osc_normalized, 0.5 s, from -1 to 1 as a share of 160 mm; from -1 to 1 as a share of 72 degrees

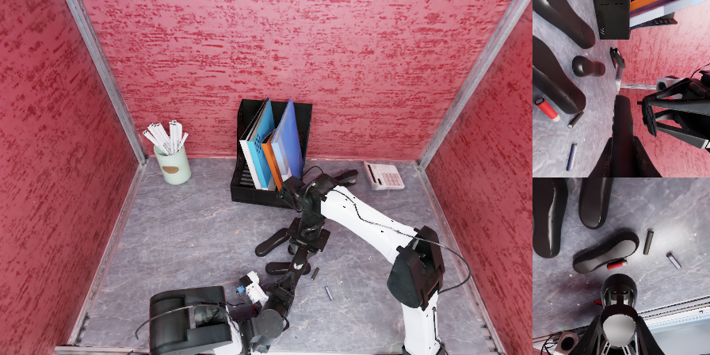R 263 -34 145, -17 8 -98, -46 -89 0, 33. L 204 2 109, 87 -47 -13, 12 -6 99, 20. Camera -111 81 910, 65 -1 -76, -1 -100 1

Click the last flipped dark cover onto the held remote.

[-0.002, -0.001, -0.027, 0.000, 0.000, 0.000, 0.45, 0.000, 0.000, 0.002, 0.000, 0.000, 0.000, 1.00]
